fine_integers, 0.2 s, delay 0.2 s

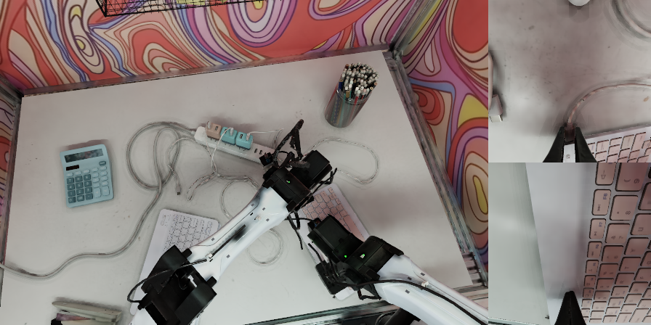R 139 -216 20, -3 -2 -100, 34 -94 1, 0. L 320 -145 15, 14 -16 -98, 30 -93 19, 10. Camera 149 -10 792, 35 -5 -94, -15 -99 0
13858,-21587,2024,30821,5342,-435,0,31974,-14468,1496,29195,4737,1736,967

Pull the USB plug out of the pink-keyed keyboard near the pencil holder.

13028,-22076,569,30733,5328,-946,0,37438,-13053,2952,28569,4453,4230,0
